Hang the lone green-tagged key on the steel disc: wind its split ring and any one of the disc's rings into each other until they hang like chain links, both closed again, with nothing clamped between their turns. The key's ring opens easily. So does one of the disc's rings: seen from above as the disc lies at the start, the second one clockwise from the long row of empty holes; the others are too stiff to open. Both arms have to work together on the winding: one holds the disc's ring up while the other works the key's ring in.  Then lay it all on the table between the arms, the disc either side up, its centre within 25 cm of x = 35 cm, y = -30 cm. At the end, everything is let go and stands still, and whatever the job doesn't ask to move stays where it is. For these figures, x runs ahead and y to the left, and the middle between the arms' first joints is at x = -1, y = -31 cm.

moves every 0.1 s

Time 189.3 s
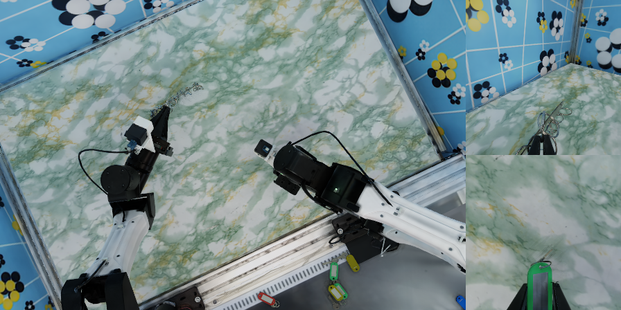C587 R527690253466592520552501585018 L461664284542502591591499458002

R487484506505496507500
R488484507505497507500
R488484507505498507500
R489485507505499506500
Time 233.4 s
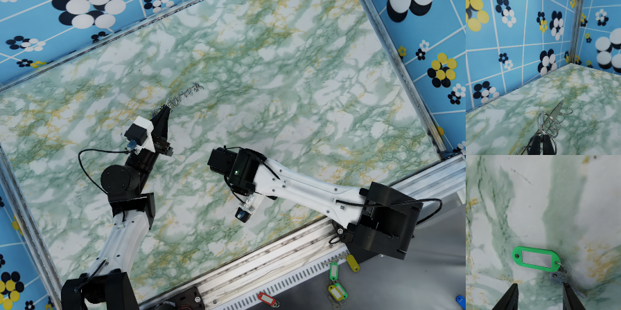C587 R524697240528595485420531552034 L461664284542502591591499458002

R492499496502527511500
R492498496502527511500
R491498497502527511500
R490499497502528511500
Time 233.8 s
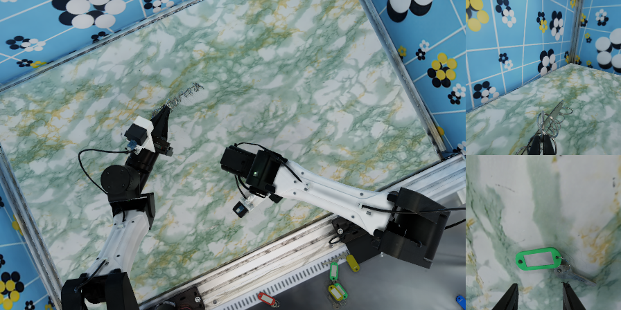C587 R525696239515597484434522571034 L461664284542502591591499458002

R489500497502528512500
R489500498502528512500
R489500499502528512500
R488500500503528513500
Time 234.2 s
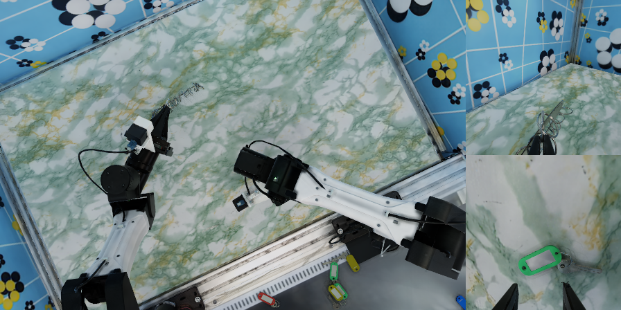C587 R526695238503599485453514587034 L461664284542502591591499458002

R487500499503528513500
R487500499503527513500
R486500500503527513500
R486500501503527513500
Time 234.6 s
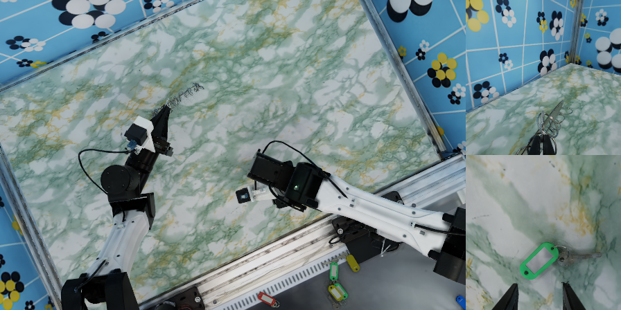C587 R527695238490599490477507597034 L461664284542502591591499458002

R486500501503527513500
R486500501504527513500
R486501502505527513500
R486501503505528513500
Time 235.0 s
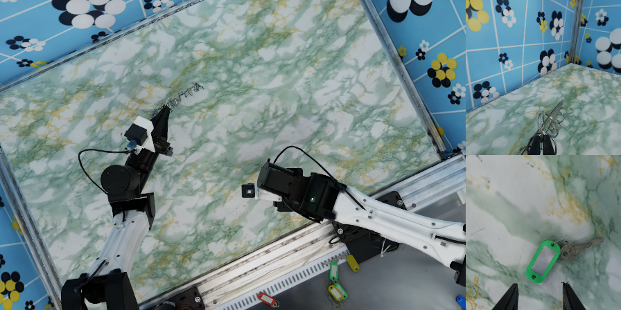C587 R528696236481598496501504600034 L461664284542502591591499458002

R486500505505528514500
R486500506506528514500
R486499506506528514500
R485499506506529514500
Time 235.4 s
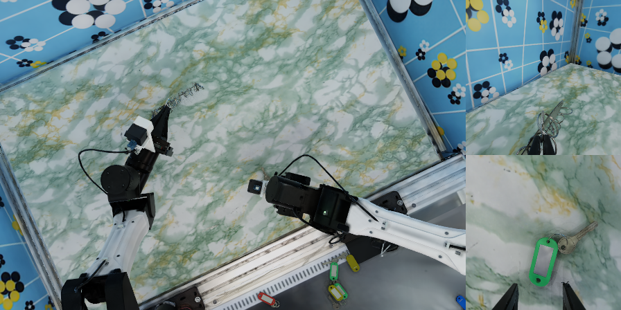C587 R529698235473596506526501597034 L461664284542502591591499458002

R485499506506529514500
R485501507505522512500
R485502508504515510500
R485503509503509508500
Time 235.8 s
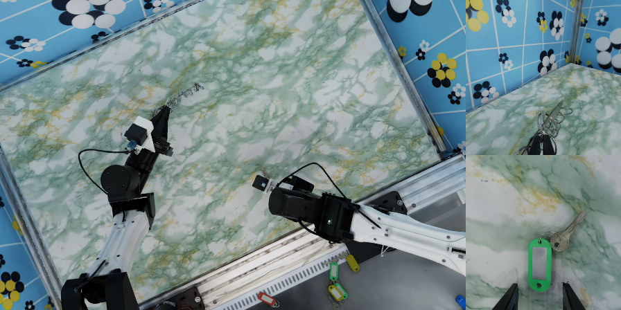C587 R529700235470594515544500590034 L461664284542502591591499458002

R485502507503505507500
R486501506503502506500
R487500505503501505500
R488500505502501504500
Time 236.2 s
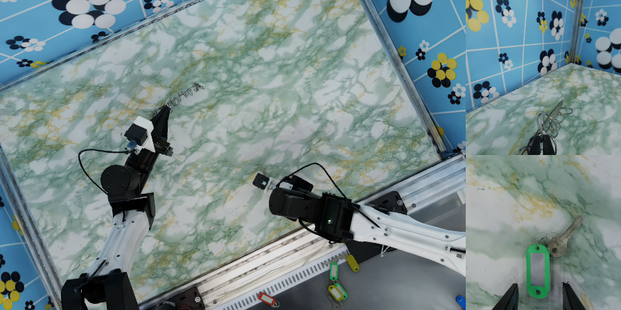C587 R528700235468593516546501589034 L461664284542502591591499458002

R489500504502501503500
R489500504502501503500
R490499504502501503500
R492498503502500503500
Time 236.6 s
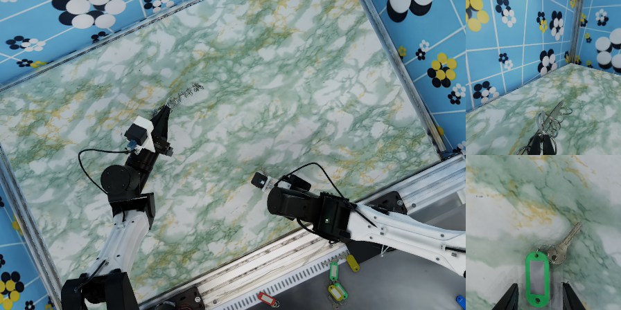C587 R527700236466593518546500589034 L461664284542502591591499458002

R494497501
R497498500
hold
hold
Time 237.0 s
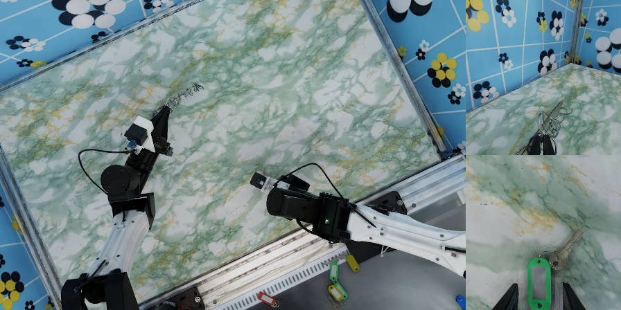C587 R526700236465592518546500589034 L461664284542502591591499458002

hold
R500503500
R500506499
R500507499
R501508499
R503509500
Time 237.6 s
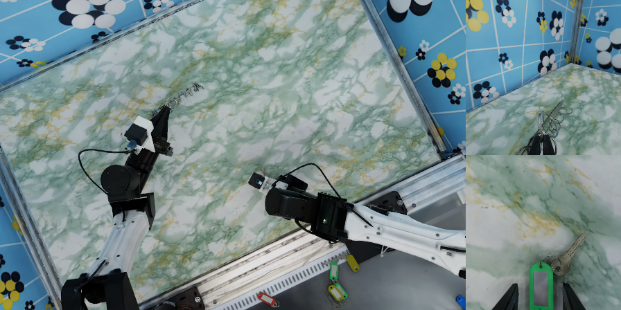C587 R525701236464591519546500589034 L461664284542502591591499458002

R504508499
R504507499
R503505499
R503504500
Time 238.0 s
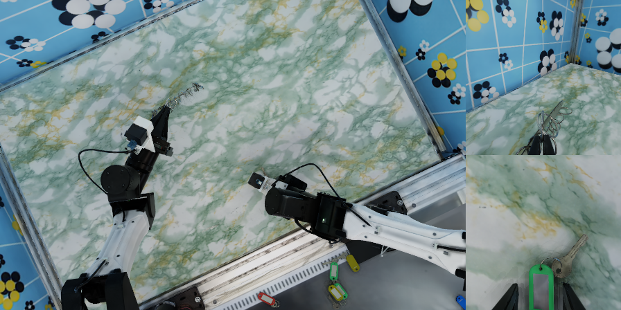C587 R524702236464591519546500589034 L461664284542502591591499458002

R504504499
R504504499
R504504499
R503503500
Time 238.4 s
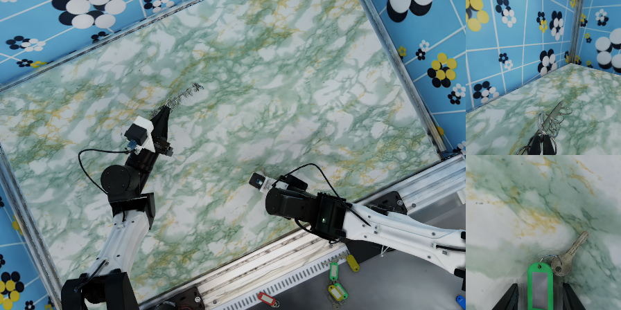C587 R525703236465592518546500589034 L461664284542502591591499458002

R502502500
hold
R500500500499500500495
R500500500499500500495
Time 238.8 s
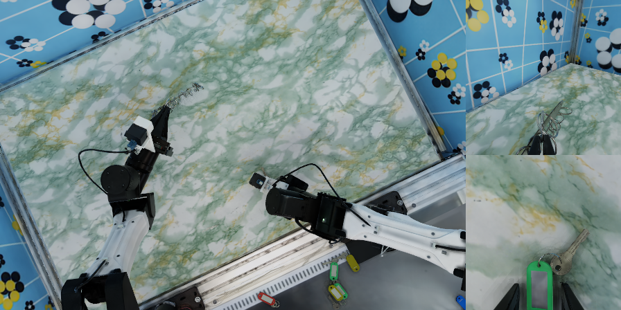C587 R526703236465592518546500589031 L461664284542502591591499458002

R500500500499500500490
R500500500499500500490
R499499499499500500490
R499499499499500500490
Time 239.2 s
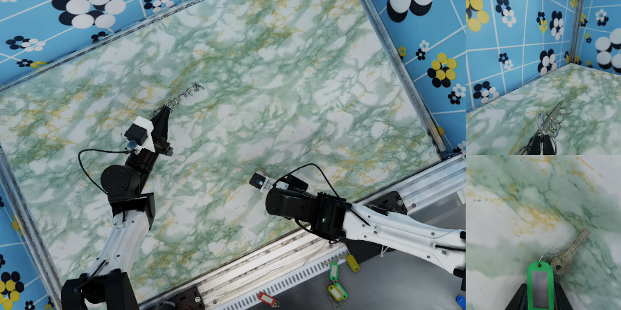C587 R526703236465592518546500589020 L461664284542502591591499458002

R499500499500500500490
R499499499500500500491
R500499499500500500495
R500499500500500500495
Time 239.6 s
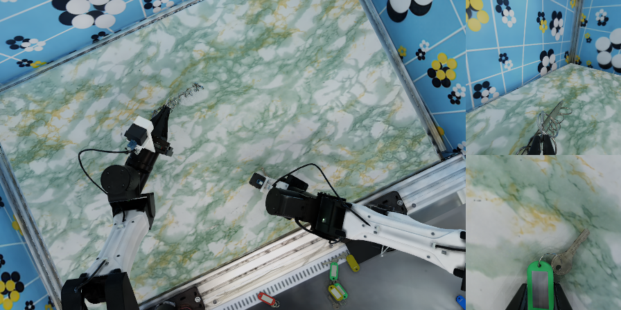C587 R526703236465592518546500589019 L461664284542502591591499458002

R500500500500500500495
R500499500500500500505
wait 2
R501495500500504500500
R502492499500508500500
R504489499500515500500
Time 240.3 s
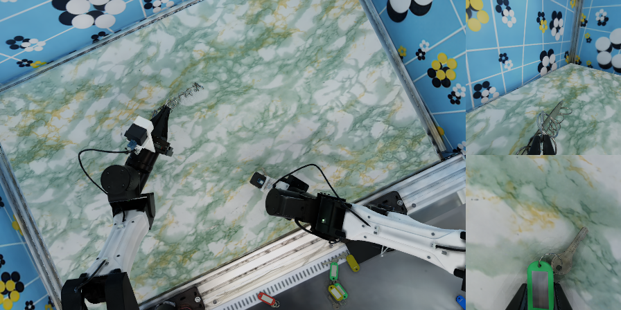C587 R526703236467592518550501587019 L461664284542502591591499458002

R505486499501519500500
R505485501502523501500
R504486503502525502500
R503491502503527502500
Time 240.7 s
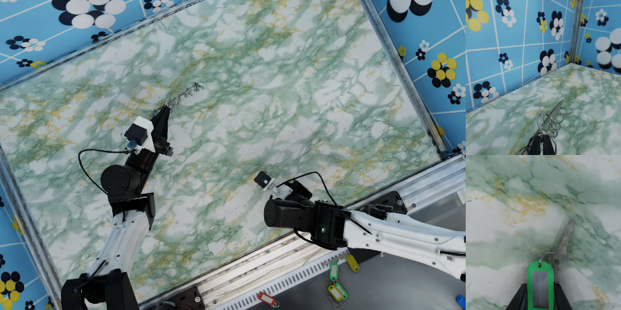C587 R528701234472593523565501576019 L461664284542502591591499458002

R502494500503526501500
R501496501503520501500
R501499502503519501500
R502500502504519501500
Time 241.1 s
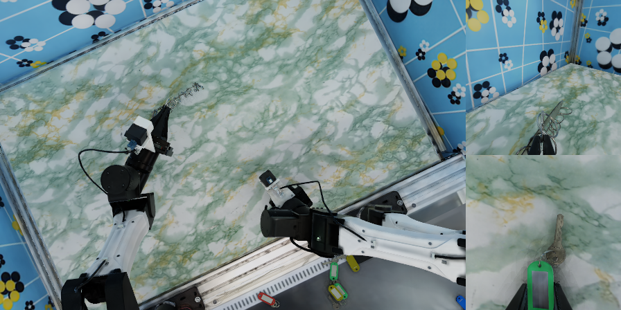C587 R528701232477593528579501562019 L461664284542502591591499458002

R500500501504516500500
R499499502504516501500
R498499503504517501500
R499498503504513501500
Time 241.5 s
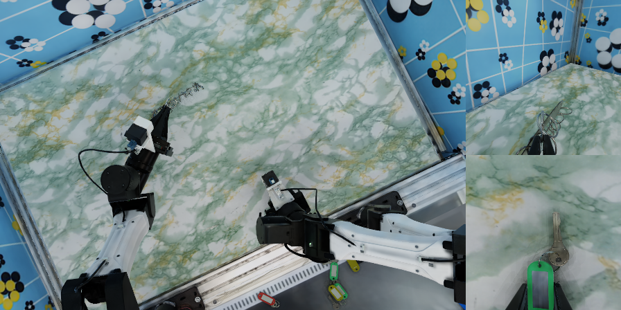C587 R528703231481593531587501550019 L461664284542502591591499458002

R499497504504509501500
R500495505504505501500
R499495505504503500500
R499495505504501500500
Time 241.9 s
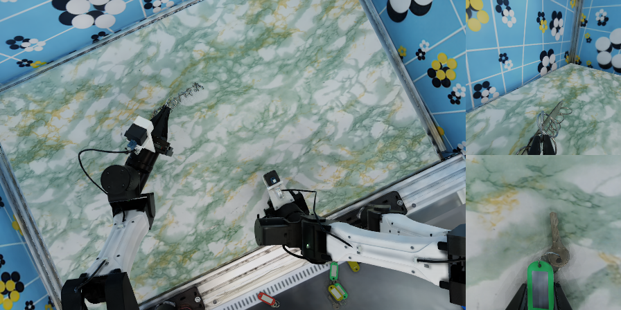C587 R528703231482593532589502545019 L461664284542502591591499458002

R499495505504500500500
R499496504504500500500
R500497503
R499498502
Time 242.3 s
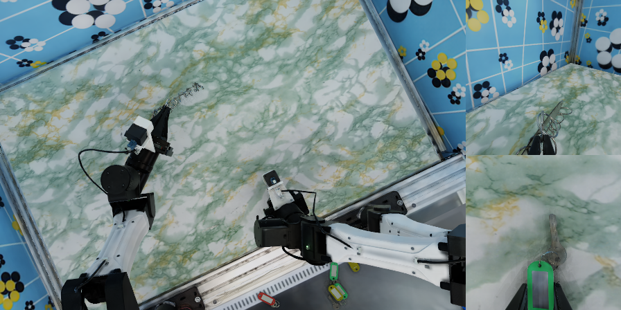C587 R528702232482592536589500545019 L461664284542502591591499458002

hold
hold
hold
hold
R500486504497498499500
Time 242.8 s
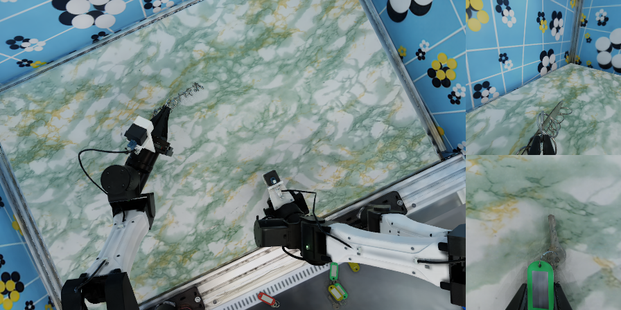C587 R528701232482592536590500545019 L461664284542502591591499458002

R500471508494496497500
R497458517491493496500
R496454521489490495500
R497466525489487493500
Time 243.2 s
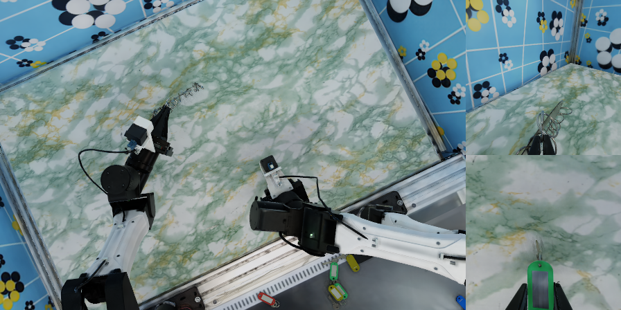C587 R524688240483593532589501545019 L461664284542502591591499458002

R499479525488485491500
R498487525488485490500
R494495526488485490500
R490498527488485492500
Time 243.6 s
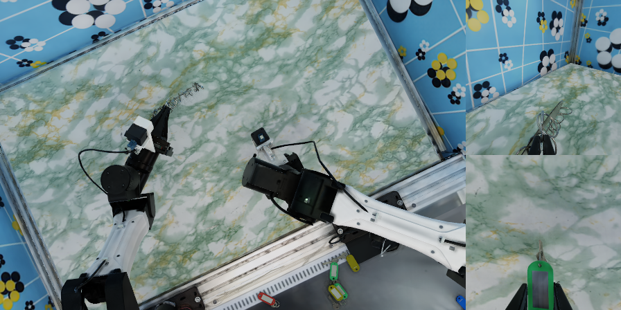C587 R522682253488596524586498551019 L461664284542502591591499458002

R489500529488485493500
R492502517490488496500
R493503516490489497500
R495504515490490497500
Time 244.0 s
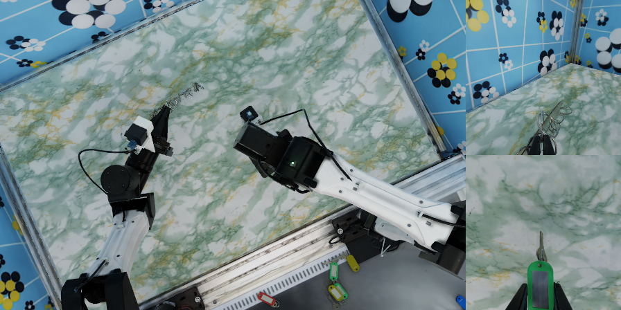C587 R519681263492598517582497557019 L461664284542502591591499458002

R493504518490491497500
R494505518491493497500
R495504511492493498500
R497504503493494499500
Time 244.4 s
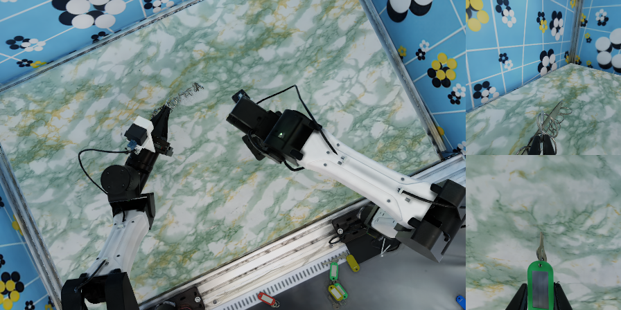C587 R517681271494599513580497561019 L461664284542502591591499458002

R497504500493495499500
R496505500493496499500
R493505502494496500500
R494506502494497500500
